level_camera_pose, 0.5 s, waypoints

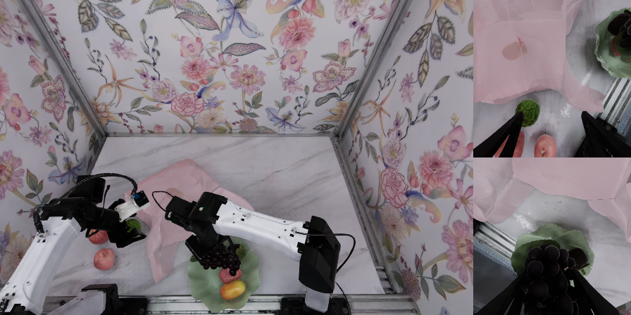R -78 735 271, -5 100 6, 73 0 69, 62. L -302 729 335, 43 87 26, 56 -2 -83, 85. Camera 884, 0 77 64, 100 -1 0
R481684318495600506573500569062 L424682334543587526556498417085

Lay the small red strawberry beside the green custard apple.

R500677325494599511584499554051 L438679321534589530576492435085
